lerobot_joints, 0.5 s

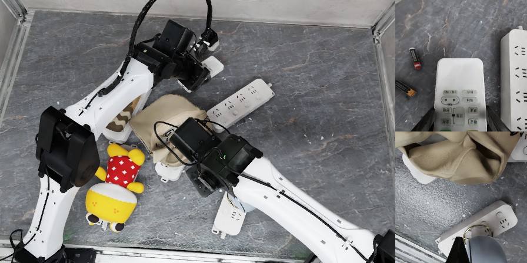R joints 50 93 78 -66 5 12, 219 -65 136, 16 6 -98, 61 -79 5, 0. L joints -29 139 123 -39 13 12, 512 -24 81, 37 -46 -81, -72 -69 7, 54. Camera 60 -44 841, 34 2 -94, 6 -100 0
{"right_j1.pos": 50.1, "right_j2.pos": 93.5, "right_j3.pos": 77.6, "right_j4.pos": -65.5, "right_j5.pos": 5.0, "right_j6.pos": 12.0, "right_grip.pos": 0, "left_j1.pos": -29.0, "left_j2.pos": 139.2, "left_j3.pos": 122.6, "left_j4.pos": -39.0, "left_j5.pos": 12.9, "left_j6.pos": 11.6, "left_grip.pos": 56}

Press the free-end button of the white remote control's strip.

{"right_j1.pos": 32.2, "right_j2.pos": 117.3, "right_j3.pos": 109.3, "right_j4.pos": -77.4, "right_j5.pos": 1.8, "right_j6.pos": 2.8, "right_grip.pos": 0, "left_j1.pos": -21.6, "left_j2.pos": 137.2, "left_j3.pos": 121.3, "left_j4.pos": -37.5, "left_j5.pos": 17.2, "left_j6.pos": 16.2, "left_grip.pos": 50}
